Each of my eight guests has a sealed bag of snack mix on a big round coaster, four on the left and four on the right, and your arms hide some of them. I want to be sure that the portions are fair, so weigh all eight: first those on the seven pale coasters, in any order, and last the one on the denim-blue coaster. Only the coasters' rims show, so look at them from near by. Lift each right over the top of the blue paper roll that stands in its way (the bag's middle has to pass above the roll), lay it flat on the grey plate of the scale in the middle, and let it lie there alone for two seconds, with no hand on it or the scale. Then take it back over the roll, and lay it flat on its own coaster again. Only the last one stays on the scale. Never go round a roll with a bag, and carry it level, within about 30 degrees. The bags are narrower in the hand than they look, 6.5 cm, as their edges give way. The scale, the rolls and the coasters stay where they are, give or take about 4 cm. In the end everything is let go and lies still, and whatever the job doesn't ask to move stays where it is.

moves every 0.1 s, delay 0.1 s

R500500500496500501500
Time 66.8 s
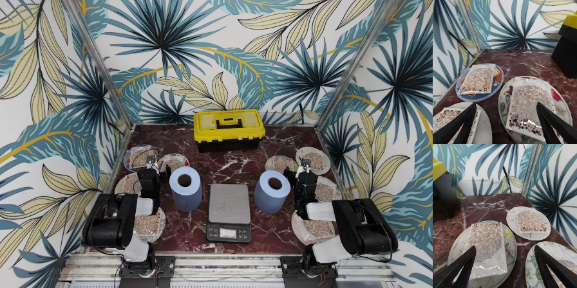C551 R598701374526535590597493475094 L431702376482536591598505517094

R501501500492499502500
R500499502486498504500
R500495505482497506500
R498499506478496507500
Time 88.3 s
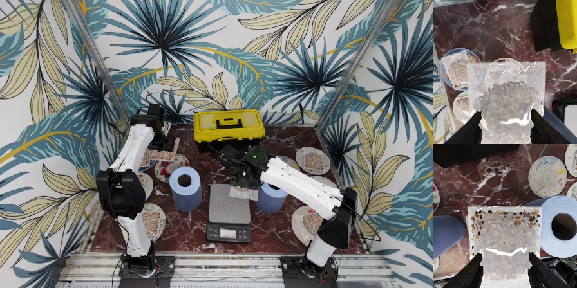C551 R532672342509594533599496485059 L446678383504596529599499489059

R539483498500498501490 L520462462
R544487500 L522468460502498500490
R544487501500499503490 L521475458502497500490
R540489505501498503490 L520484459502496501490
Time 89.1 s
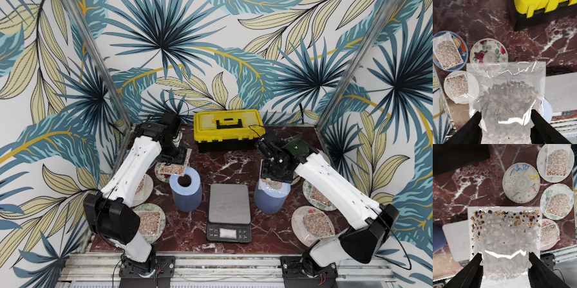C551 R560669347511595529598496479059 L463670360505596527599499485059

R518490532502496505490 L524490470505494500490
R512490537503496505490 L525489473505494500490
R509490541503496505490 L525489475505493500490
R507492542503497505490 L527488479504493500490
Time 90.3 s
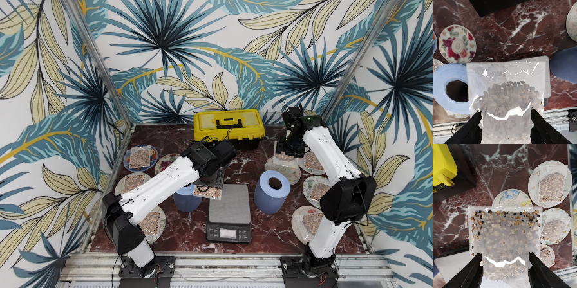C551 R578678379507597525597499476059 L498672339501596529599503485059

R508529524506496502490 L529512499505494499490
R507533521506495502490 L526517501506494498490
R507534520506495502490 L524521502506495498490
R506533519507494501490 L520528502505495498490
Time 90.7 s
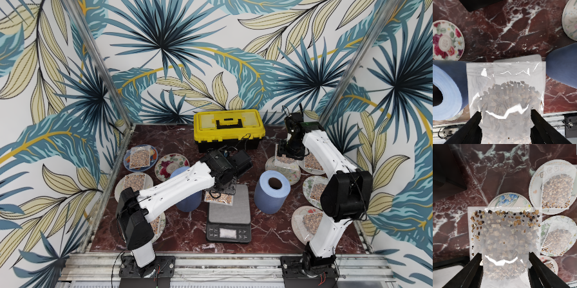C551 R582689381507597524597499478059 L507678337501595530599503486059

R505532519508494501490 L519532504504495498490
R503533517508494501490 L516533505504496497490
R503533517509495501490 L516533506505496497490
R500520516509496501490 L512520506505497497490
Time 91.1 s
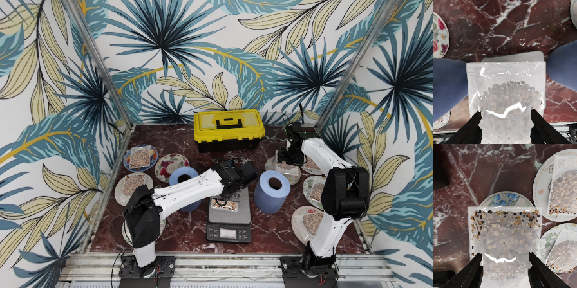C551 R586702382507597524598498481059 L511690336500595530599504488059

R499517516508496502490 L511517506505497497490
R498514517508497502490 L509516506505497496490
R499517514507497502490 L507518505504497497490
R498513511506498501490 L505513505503497498490
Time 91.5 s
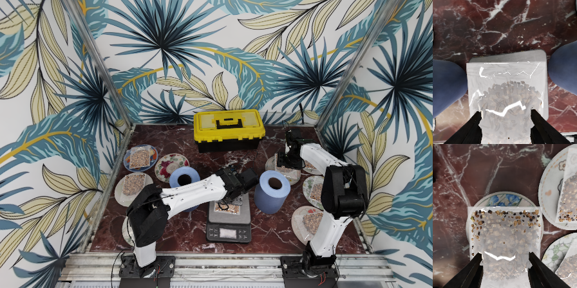C551 R588711383507596527599498483059 L514700336502595531599502488060

R497510510506498502490 L505509505503498499490
R496506512506498502490 L504507505504498499490
R496506511505498502490 L502509503503498499490
R496506510505498502490 L500509503503498500490
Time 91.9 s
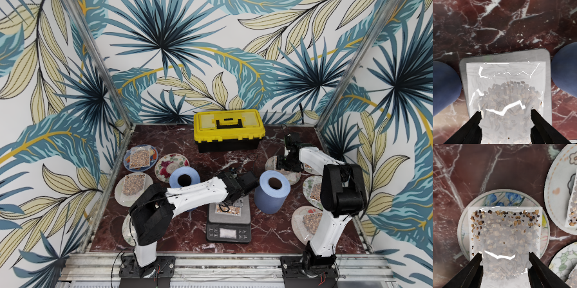C551 R588715383506596528599498484059 L515703337503595531599501488060

R496506509504498502490 L500507503503498500490
R497506508504498502490 L501506504503498500490
R497506509504498502490 L501505504503498500490
R497506507504499502490 L501506503503498500490
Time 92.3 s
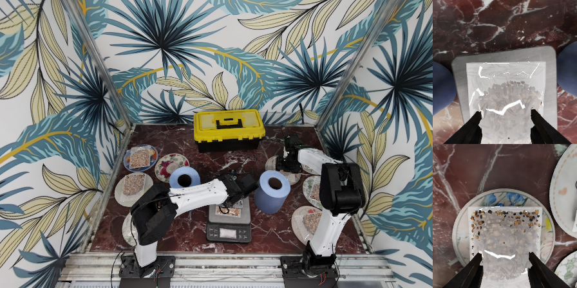C551 R588719383506596529599498485059 L516707337504595531599500488060

R496502507504499502490 L500503503502498500490
R496500507503499502490 L499500503502498500490
R496500506503499501490 L499498503502498500490
R496500505502499501490 L499497502502498500490
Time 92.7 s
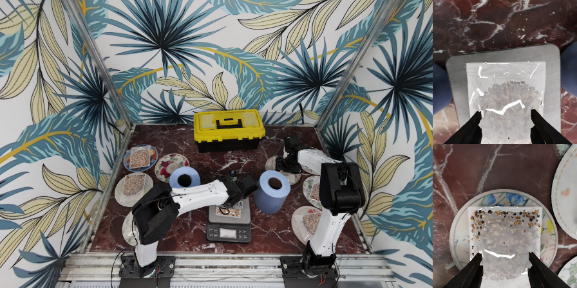C551 R588720384506595530599498485059 L516708337504595531599500488060

R496500505502499501490 L498498502502498501490
R496500505 L498498502502498501490
R496500505 L498498502502498501490
R497500504 L498498501
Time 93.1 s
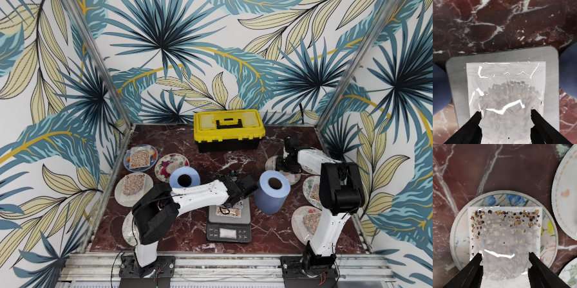C551 R588720385506595531599499485059 L516708337504595532599500489060

R498500502 L498498501
R498499502 L499498500
hold
hold
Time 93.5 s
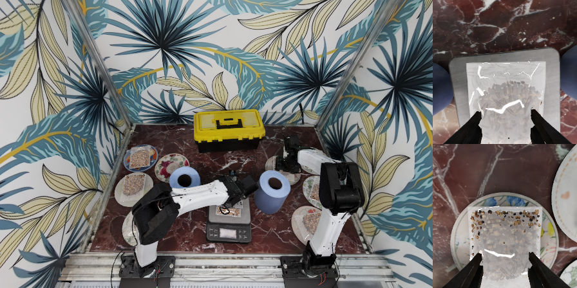C551 R588720385506595531599499485059 L516708337503594533600501491060

hold
hold
hold
hold
R499499501501499501536 L501498501500500499536
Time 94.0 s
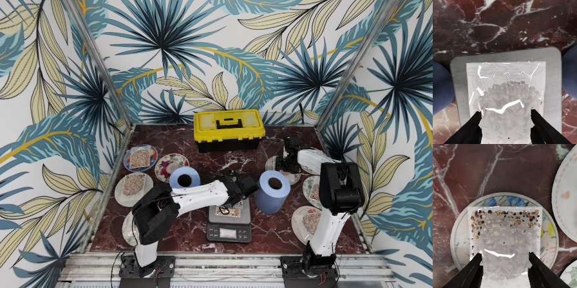C551 R588720385506595531599499485059 L515708337502594533600501490060

R499499501501500501536 L501498501500500499536
R500486501500500500524 L501487501500500499524
R502474501 L501476501
R508461509500501500500 L501456501
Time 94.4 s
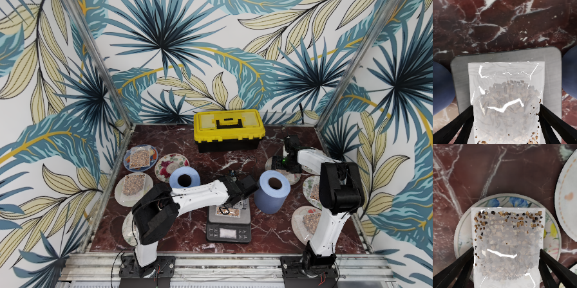C551 R587719386504595532599501485093 L515707337502594533600501490093

R514453515 L499441500
R525463513499502500500 L496452497
R537480508497503500500 L493471495
R542501498494502499500 L490493493498500503500
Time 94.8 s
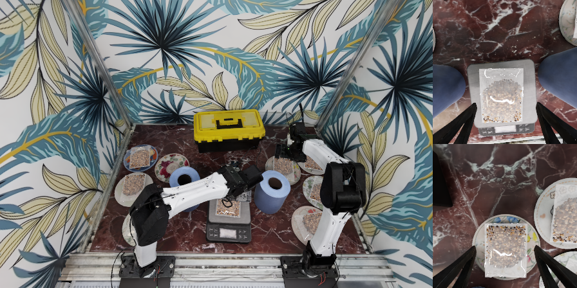C551 R593703395504592538599503484093 L517691339505593535600498491093

R542510495493501499500 L493501494498500503500
R540507498495500499500 L497500497
R539500503 L498499498
R540496506499500499500
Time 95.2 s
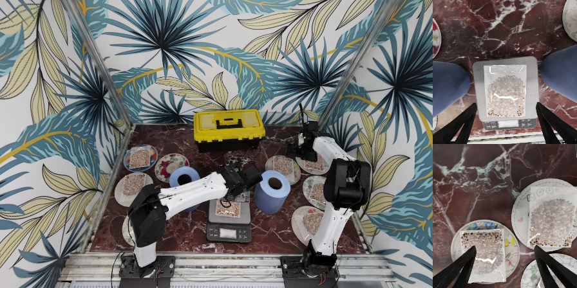C551 R607707396505594533598501480093 L516692337502594534600501490093

R540496506
R537496504498500499500
R531496502
R525496499497500500500
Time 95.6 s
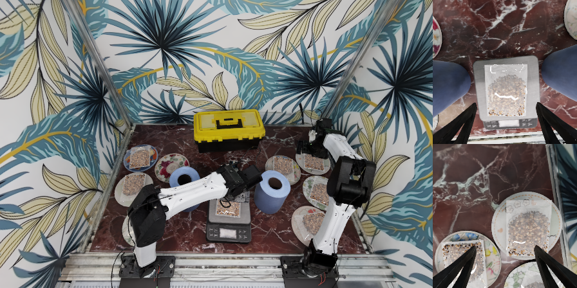C551 R618706399507594534598501479093 L516692337502594534600501491093

R514497497497499500500
R512498496497499500500
R511498496497499501500
R512498497
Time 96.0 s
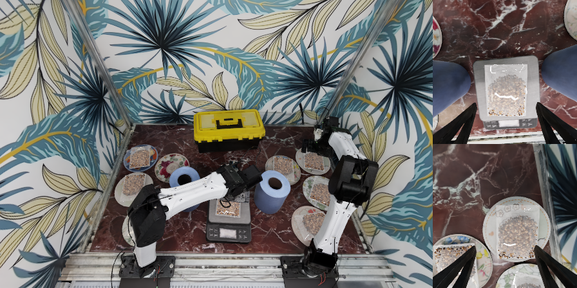C551 R624705401507594533598500479093 L516692337502594534600501491093

R513498496
R511498495
R509498496
R509498497
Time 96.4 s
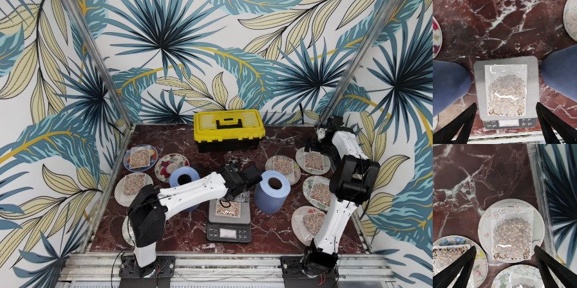C551 R627704401506594533598501479093 L516691337502594534600501491093

R509498496
R507499496
R504499495
R502499495
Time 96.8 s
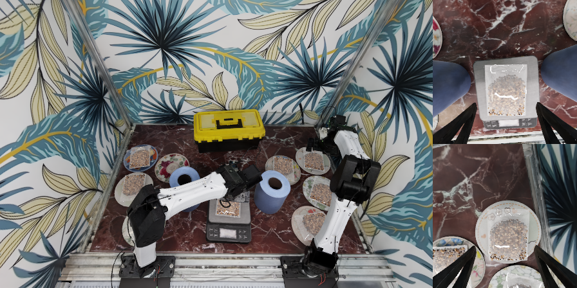C551 R630704401506594533598501479093 L516691337503594534600501491093

R501500495
R501499496
R501499496
R502499496
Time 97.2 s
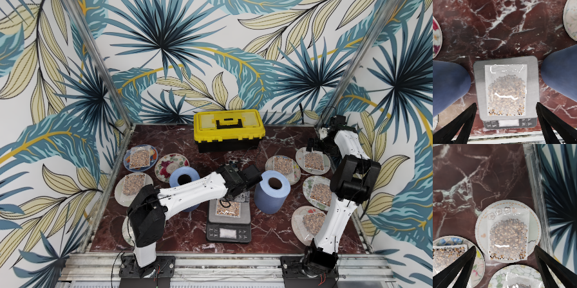C551 R630704401506594532598501480093 L516691337503594534600501491093

R502499497
R501500498
hold
hold
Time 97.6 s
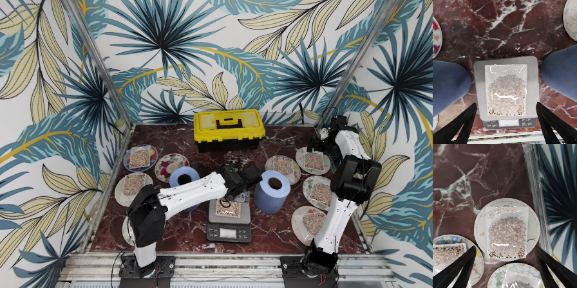C551 R630704400506595531598501479093 L516691337503594534600501491093

hold
R501512502 L500514499
R503523503 L500525499500499500500
R504531503 L499532499
R503529502 L501523500
R503526502 L504519502
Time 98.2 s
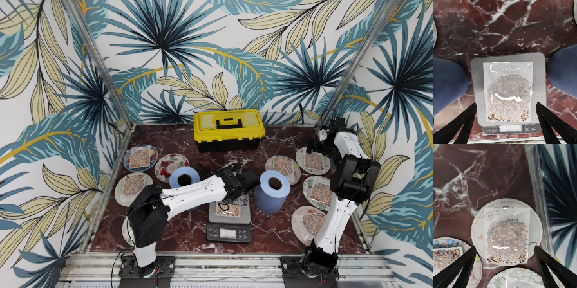C551 R631710400506595530598501479093 L514698336502594533600501491093

R502520503 L504518502
R501519502 L502521501
R501520501 L501521501
R501519501 L501519501
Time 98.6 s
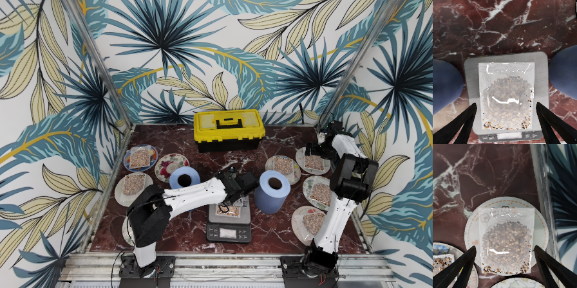C551 R631714401506595531598501479093 L515701337504594534600499491093

R501518501 L501519501
R501517500 L500521500
R501517500 L499522500499499503500
R500516499 L498522500498499503500
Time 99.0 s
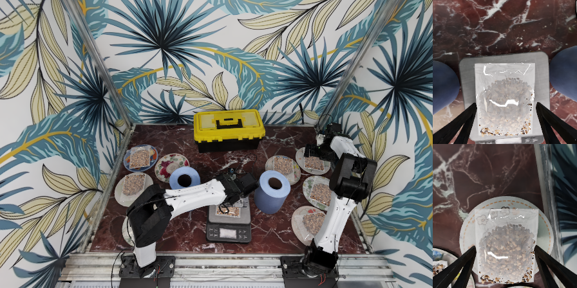C551 R631717401506595532598501479093 L516703337505594535600498491093

R500513499 L498518500498499503500
R500511498 L498515500499499503500
R500509499 L498514500499499503500
R500509498 L497514499498500503500
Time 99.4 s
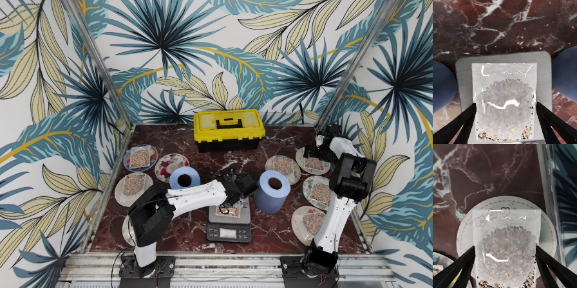C551 R631718401506595532598501479093 L516705337505594535600497492093

R500508498 L496514499498500504500
R500508498 L496512499498500504500
R500508498 L498507500
R500505498 L498502500
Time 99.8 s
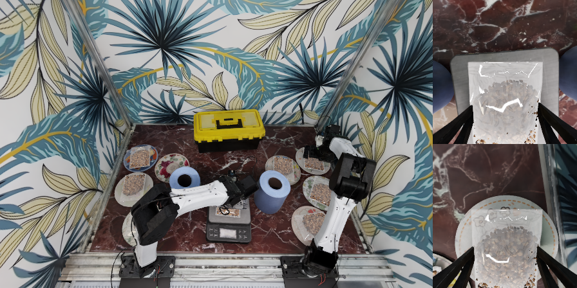C551 R631719401506595532598501479093 L516708337502594533600500492093

R500502499
hold
hold
hold
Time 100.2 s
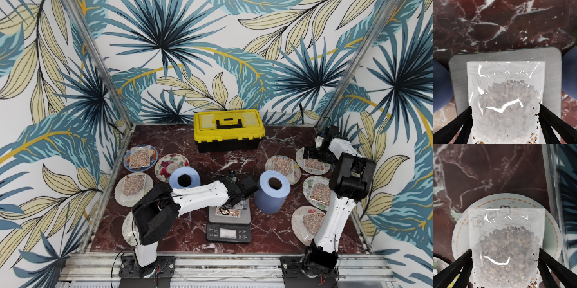C551 R631720401506595531598501479093 L516708337502594533600500492093

hold
hold
hold
hold
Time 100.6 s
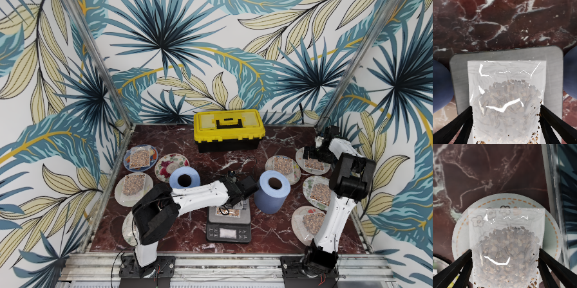C551 R631720401506595531598501479093 L515708337502594533600501492093

R500500500500501500460 L501499501501500499460
R500500500500501500460 L501499501501500499460
R500500499500501500471 L501499501501500499470
R500500499500501500486 L501499501501500499486
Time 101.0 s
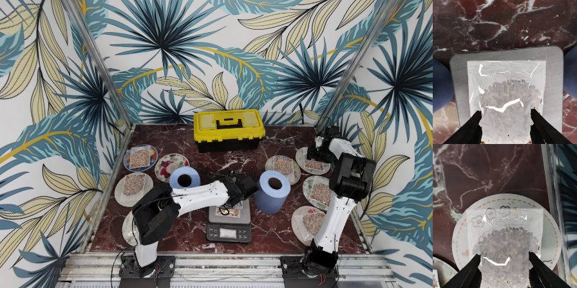C551 R631720401506595532598501479059 L515708337502594533600501492060

R500500499500501499487 L501499501501500499487
R500499499500501499487 L501499501501500499487
R500499499500501499487 L500499501501500500487
R497487497 L499488501
R494474495 L499477501500499500490
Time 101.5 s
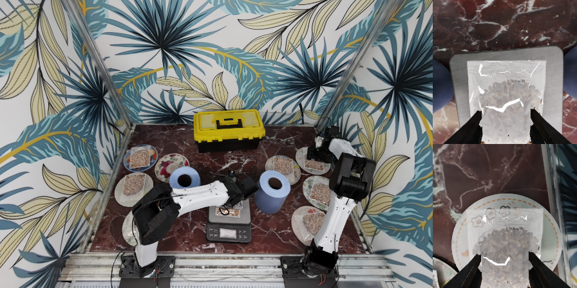C551 R631720401506595532598501479059 L515708337502594533600501492060

R484456486499500500490 L496457503501496500490
R475438478 L496438505501494500490
R466428475 L490427507502490499490
R462428474503499499490 L482425506502488500490
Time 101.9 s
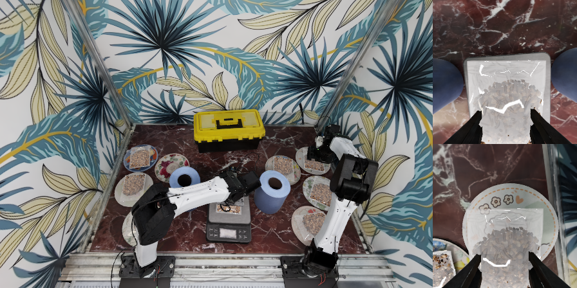C551 R625710395505595529598501479059 L517695338501594534600500495060

R463439471 L467433504500486503490
R465449469 L458440504499485504490
R468457470499501500490 L455453502499486504490
R471458473 L457463501499489503490
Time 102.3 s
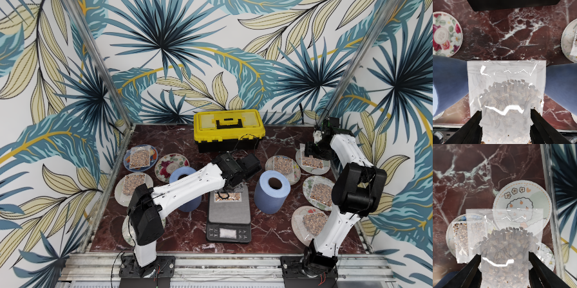C551 R613694387504595530598502480059 L509677342497593536600500509060

R477463478 L465472498499492502490
R477464477500501500490 L468476500499493501490
R476465475 L469477502500493500490
R480469479 L475480502500494499490
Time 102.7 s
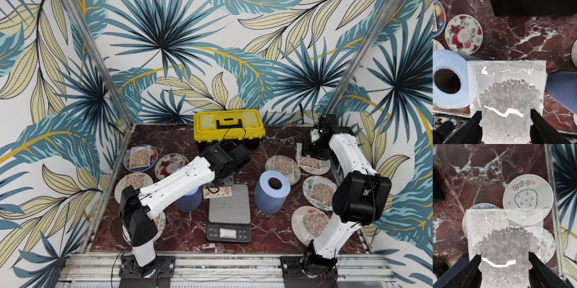C551 R606686382504595530598502480059 L500673343491594534599503516060

R478468478 L472481502501494498490
R477468476 L469483502500494498490
R473468473501500499490 L463487503500494498490
R471468471 L460491503499494499490
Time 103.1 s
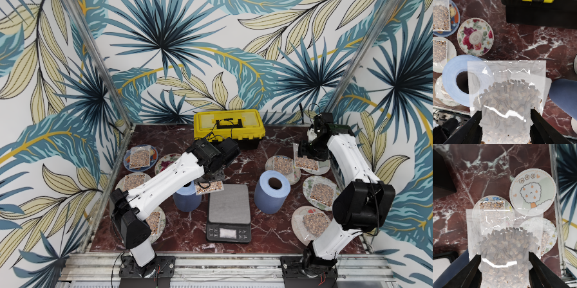C551 R598680376503596529598503481059 L491668345490593534597501524059

R471471470 L463495504498495499490
R471475469 L467496506498496499490
R471479468 L469497510498497498490
R471481468501502498490 L471497512498498497490
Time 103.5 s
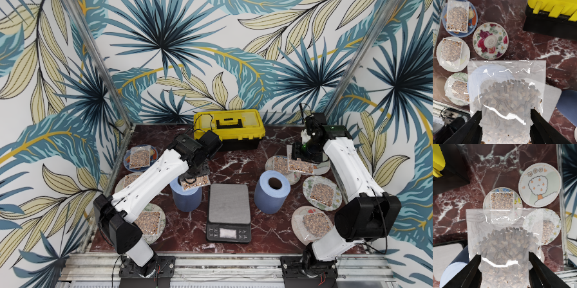C551 R586673366502596529598503483059 L476667349486593533594503534059

R472483469501503498490 L474495516498498497490
R472485471502503498490 L476495519498498497490
R472487472502503498490 L480494522499499497490
R472488473503503497490 L482493526499499496490
